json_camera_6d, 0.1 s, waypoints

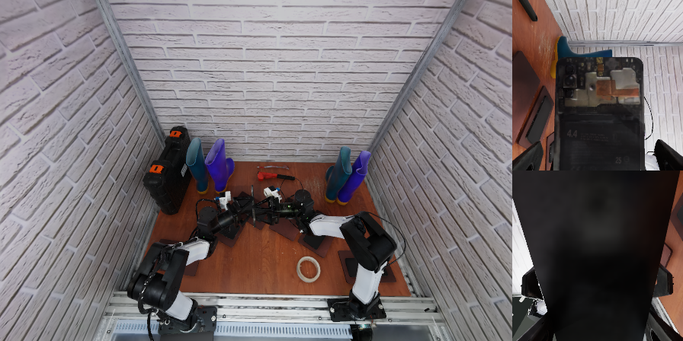R 0 163 813, -100 4 -3, 0 66 75, 73. L -23 143 829, 84 -41 35, 0 -65 -76, 93. Camera 936, 1 -64 -77
{"right": {"position": [0.000, 0.163, 0.813], "rotation": [-0.055, -0.753, 0.656, 0.002, 0.657, 0.754], "gripper": 0.073}, "left": {"position": [-0.023, 0.143, 0.829], "rotation": [-0.539, -0.639, 0.549, 0.003, -0.654, -0.757], "gripper": 0.093}}

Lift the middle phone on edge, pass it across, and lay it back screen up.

{"right": {"position": [0.001, 0.163, 0.813], "rotation": [-0.056, -0.750, 0.659, 0.004, 0.659, 0.752], "gripper": 0.060}, "left": {"position": [-0.020, 0.139, 0.831], "rotation": [-0.545, -0.643, 0.538, 0.004, -0.643, -0.766], "gripper": 0.094}}
